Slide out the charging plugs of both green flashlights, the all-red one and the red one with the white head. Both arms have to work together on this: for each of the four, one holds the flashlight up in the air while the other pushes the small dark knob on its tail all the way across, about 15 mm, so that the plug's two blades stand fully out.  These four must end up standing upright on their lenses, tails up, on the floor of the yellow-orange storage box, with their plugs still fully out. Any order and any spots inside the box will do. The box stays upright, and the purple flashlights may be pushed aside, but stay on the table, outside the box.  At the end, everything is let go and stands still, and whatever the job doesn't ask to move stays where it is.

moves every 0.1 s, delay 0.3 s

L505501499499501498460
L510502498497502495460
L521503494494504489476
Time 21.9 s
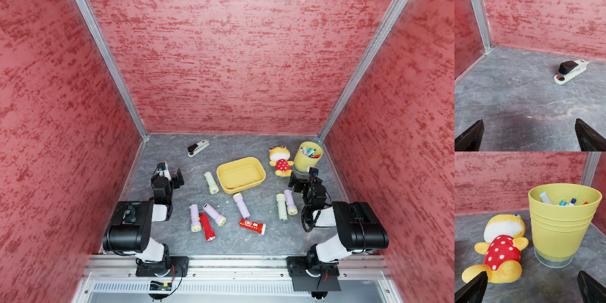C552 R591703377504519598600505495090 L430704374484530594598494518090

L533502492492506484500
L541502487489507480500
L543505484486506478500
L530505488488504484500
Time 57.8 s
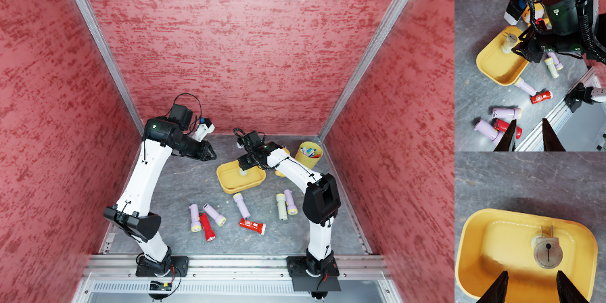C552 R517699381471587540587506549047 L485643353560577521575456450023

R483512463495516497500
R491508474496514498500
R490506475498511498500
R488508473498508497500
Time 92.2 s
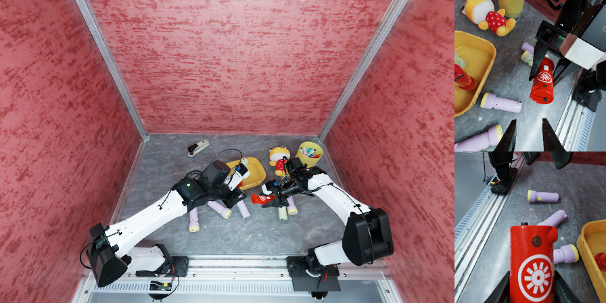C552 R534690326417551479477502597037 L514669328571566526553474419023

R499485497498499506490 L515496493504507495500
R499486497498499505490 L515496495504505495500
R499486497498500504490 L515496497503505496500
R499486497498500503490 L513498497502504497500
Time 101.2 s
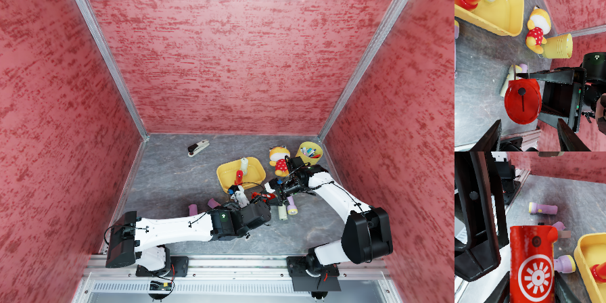C552 R533685326413544477474499597037 L534672321551558564554421528054

L482500509502493505500
L483500508502494505500
L485500507502495504500
L490498505501497503500
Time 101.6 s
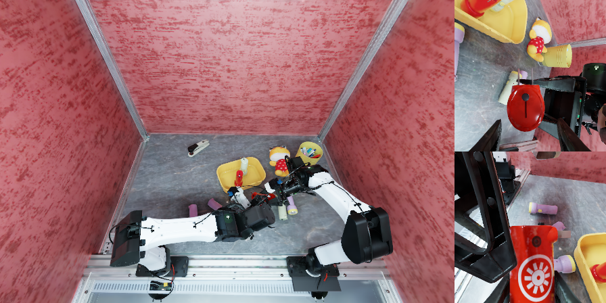C552 R533685326413544477474499597037 L534673322546557568551420532054

L493497503
L496497502
L498497502
L499497501
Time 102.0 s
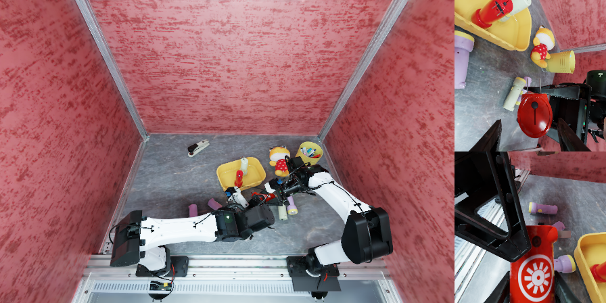C552 R533685326413544477475500597037 L531674323541558570554422533054

L500498501
hold
hold
hold
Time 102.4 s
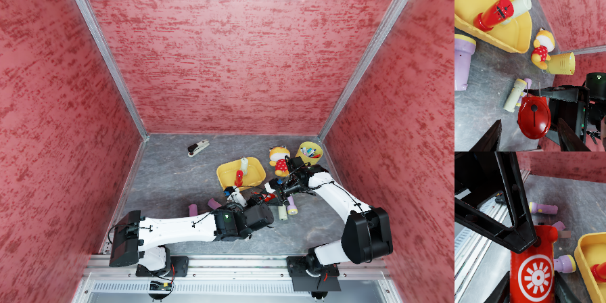C552 R533685325413544477475500597037 L530673324540558571554422533054

hold
L503501504500500499500
L504503508500499499500
L506504512500498498500
L509506512
L510507508500500499491
L510508504500501500491
L509507500500502500495
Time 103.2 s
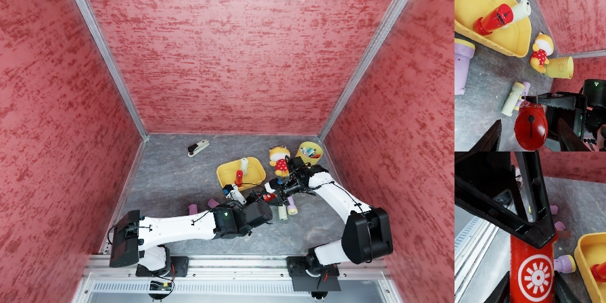C552 R533685325413544477475500597037 L529672327539557572551421534054

L508506499
L507507499
L506508499
L506508499499502502460
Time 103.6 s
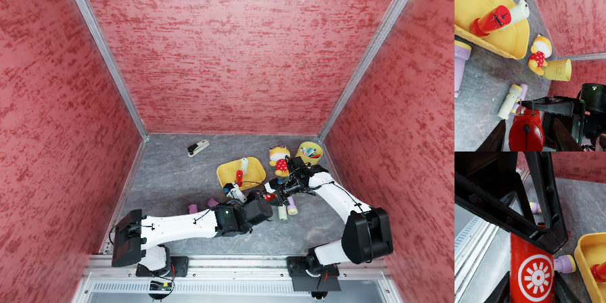C552 R533685325413544477475500597037 L530672328539556573550420534046

L504506499499501502460
L503502499499501500470
L503502499499501500470
L502502499499501500470
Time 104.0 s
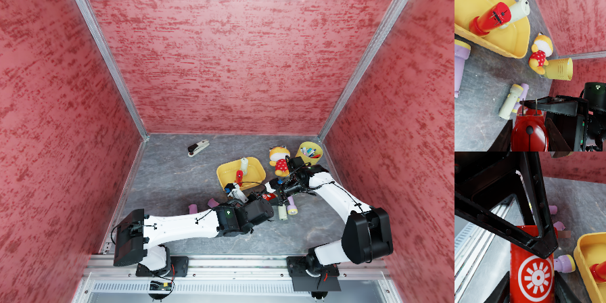C552 R534685326413544478475499597037 L531673328539556573551421534031

L502502499
L502502499
R500500501500500500516 L502501499
R500499501500500500516 L502502499
R505497502500500499515 L501501500
R510495503 L498495501
R522489507 L496491502502498498490
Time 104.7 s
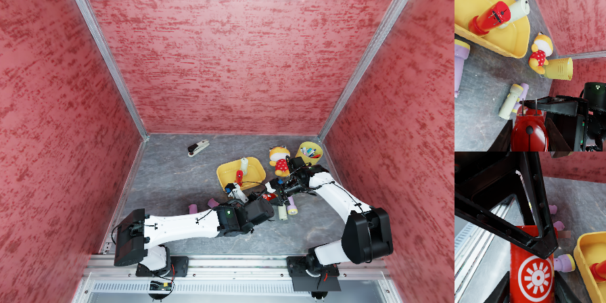C552 R534685326413543478475500597044 L532674328540557572552421534031

R533486512 L496491502502498498490
R527492508 L496491502502498498490
R523496504496500495500 L497491501502498498490
R522497501493500492500 L497492501502498498490
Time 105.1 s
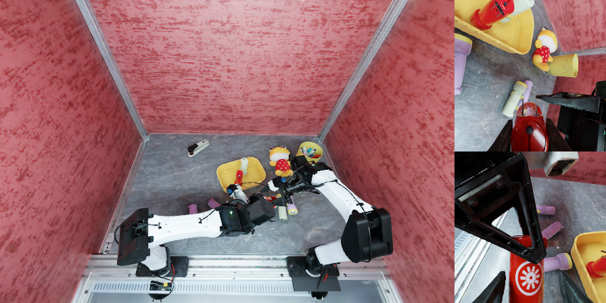C552 R537681327412543479477499597052 L532676328540559570553423535031

R518497502490503485500 L498494501
R515501501487505480500 L499497501
R509505496483506477500 L497497507501500502490
R508505495482509474500 L495495512501502504490
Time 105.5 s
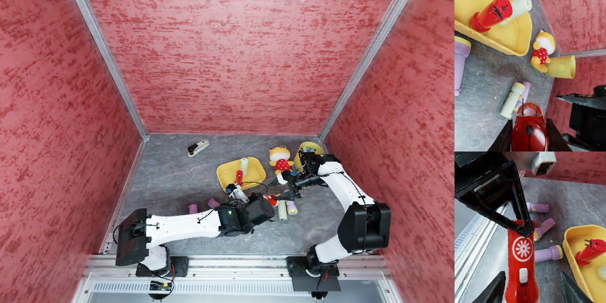C552 R544677331412544482480500598052 L532675328540557572552422534031

R508503496484511475500 L490490523502504509490
R509502497486512476500 L485487531503507514490
R510501498489512479500 L485489529502508515490
R509501500491512480494 L482491526502511517490
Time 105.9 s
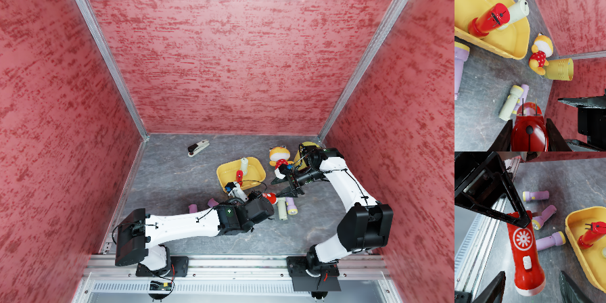C552 R546675332420556481487514598052 L531673331538556573552421533031

R509500501492513481494 L481493525501513519490
R509499502493513481500 L478492527501513520490
R509500502495510485500 L486494517500511515490
R510500503496511486500 L485495514500512515490
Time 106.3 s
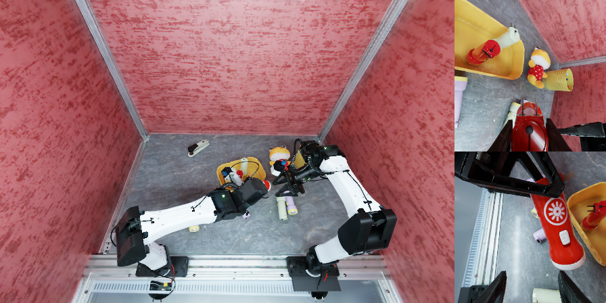C552 R546674331428567483501525597048 L525668342534557575561426529031

R510499503497512486500 L482496515499513516490
R509496504498514485500 L477492521500514518490
R508496504499511487500 L481493517500511514490
R509495505500512487500 L482494514500513514490
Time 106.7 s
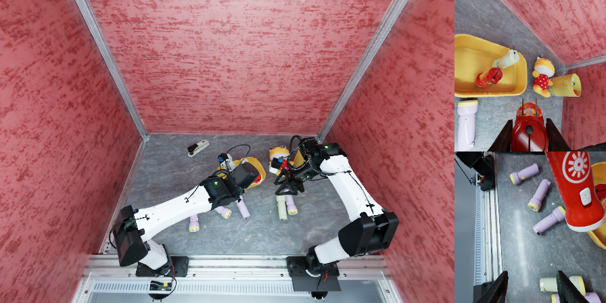C552 R547672332434574486514531594047 L518664351531559574573435522031

R510495506499514487500 L480496513499515516490
R509494507500515486500 L476493517499515516490
R510495507499519485500 L478495519500517518490
R511498508499522484500 L485503517499521520490
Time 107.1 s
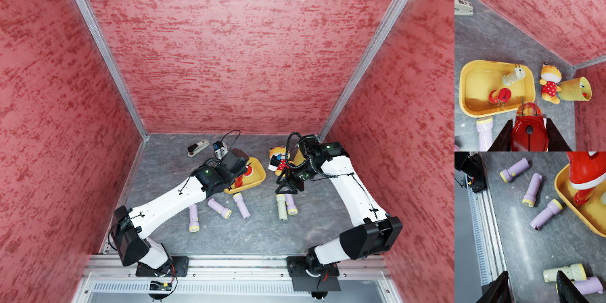C552 R547670332439579491527531591047 L510659358528562574582445516031

R513510509496524483500 L497517514497525522490
R513520510494524482500 L506528514496527522490
R514529511493525482500 L512537514495528522490
R514535511492525481500 L512538513494528521490
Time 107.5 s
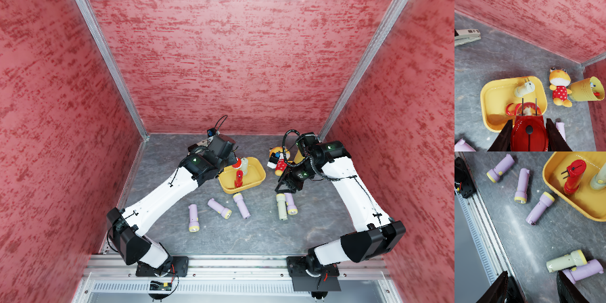C552 R547669332447585497545531584047 L501654366526563573590457505031

R514538512493525481500 L511534514495529519490
R514537513495525481500 L509530514496529517490
R514538513496525480500 L508531514497529516490
R515538513497526480500 L508533513497530515490
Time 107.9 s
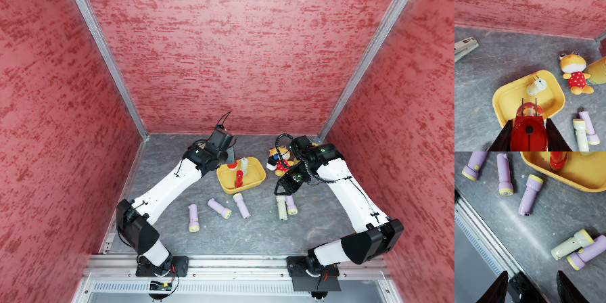C552 R549675332459591497566531568047 L501661371528570566596476485031

R515538513498526479500 L508534513497530514490
R516538513499526479500 L507534513497530513490
R516537513501526479500 L507535510497527510490
R517536512502526479500 L506537507497524508490
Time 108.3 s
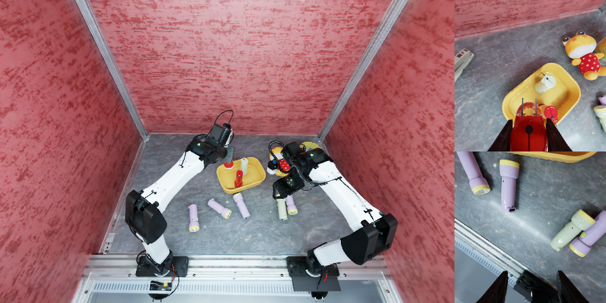C552 R551685332473596497584525549047 L500667377530575559593492463031

R518534511504526479500 L507534502497518505490
R519533510506525479500 L508531500497513502490
R520532510508525479500 L508527499496508500490
R519530510509523479500 L507523499496506499490
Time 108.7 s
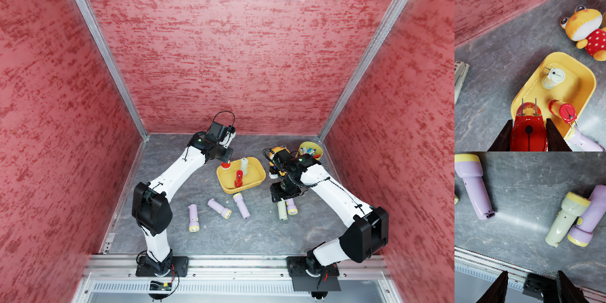C552 R553695332488599497596513527047 L499674382533579552583502444031

R517523512508518483500 L507519500496505498490
R515520512508513486500 L506519499496504499490
R515517512507510488500 L506518499496504499490
R514517511506507489500 L505519499495503499490
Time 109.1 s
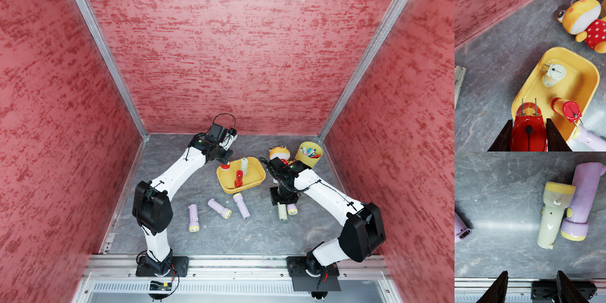C552 R556704331503600500600497505047 L500677382534579551580504440031

R512516510506505490500 L504517499495503499490
R511515510506504490500 L503512499497502499490
R511514509505502491500 L502505499
R511514510504501491500
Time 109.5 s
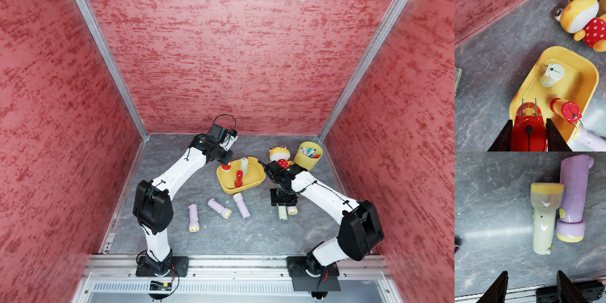C552 R558708332508600502600492494047 L500679382536580549578503438031

R511514510504500492500 L501496500
R510512510503500492500 L500497500
R510509509503500492500 L500497500
R510506509503500492500 L500497500
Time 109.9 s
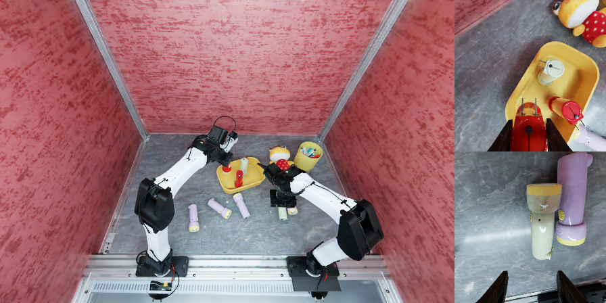C552 R559711333510599503599490491047 L501682381537580546578501437031

R510505509503499493500 L500498500
R510505508503499493500 L500497500
R510505508503499493500 L500498500
R509505506503499493500 L500498500
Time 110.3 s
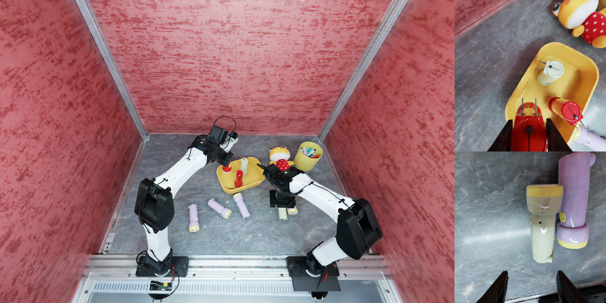C552 R559713333511599503599490491047 L501682381537580546577501437031

R508503505502499494500 L500498500
R505501503502499496500 L500498500
R503500502 L500498500
L500498500
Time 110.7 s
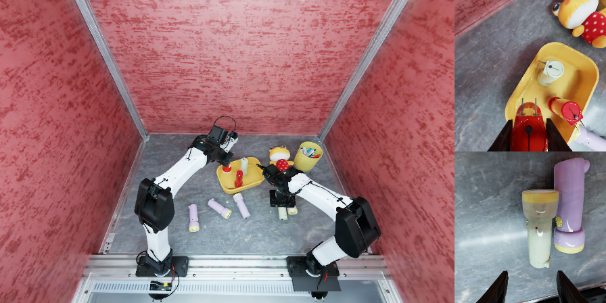C552 R560714334515599505599486491047 L501682381537580546577501437031

L500498500
L500498500
L500498500
L500498500
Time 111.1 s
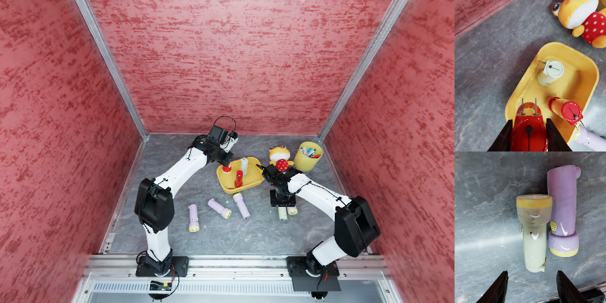C552 R562714335518598507598483491047 L501682381537580546577501437031

L500498500
L499498500
L499498500
L500498500
hold
L500498499
L500498500
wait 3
R500503501 L500503500
R501506502 L501508500
R503514504 L501520501
R504521506500499501500 L501533501
R504526506 L500543500
R505527507 L501544501
R503526508 L502537504
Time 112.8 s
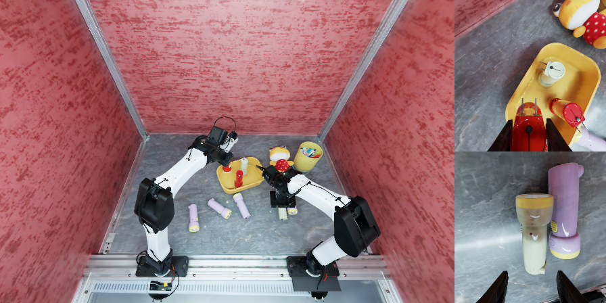C552 R562716335518598507598483492047 L501684382537580547578501437031

R503524509 L503532505
R502522508 L503528505
R502520508 L502528503
R501515507 L501526502
